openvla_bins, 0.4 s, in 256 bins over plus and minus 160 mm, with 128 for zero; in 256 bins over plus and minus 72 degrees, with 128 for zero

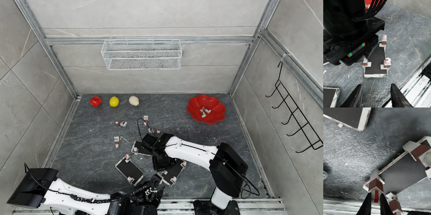R 12 299 804, 2 65 76, 98 -15 10, 14. L -13 339 704, 53 -20 83, 79 47 -39, 39. Camera 879, 0 -65 -76

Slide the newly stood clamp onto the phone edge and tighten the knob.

128 128 128 128 128 128 88 129 128 128 127 129 128 110
